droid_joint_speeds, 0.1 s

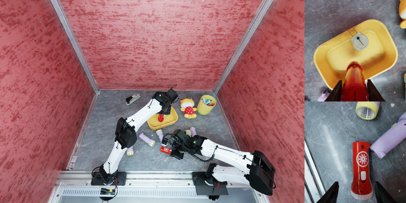R joints 53 70 41 -39 -8 -17, 143 -84 78, 12 36 -93, 94 -33 0, 52. L joints -44 128 130 -73 -14 -34, 384 -24 171, 39 -5 -92, -15 -99 -1, 35. Camera -114 61 901, 63 -2 -78, 0 -100 2

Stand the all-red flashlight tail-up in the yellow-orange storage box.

[-0.06, 0.03, -0.01, 0.04, -0.02, -0.06, 0.42, 0.00, -0.05, -0.20, 0.14, 0.00, 0.00, 1.00]
